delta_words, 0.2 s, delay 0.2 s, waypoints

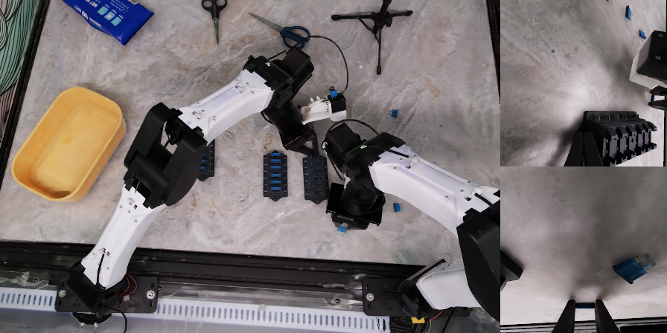R 169 830 145, -7 96 -28, 97 0 -26, 17. L 113 826 300, 56 72 -41, 12 -56 -82, 0. Camera 845, -3 95 31, 100 3 0

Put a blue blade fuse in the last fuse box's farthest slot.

R up 31 tipaway 0 close 13 L left 11 down 24 tipleft 4
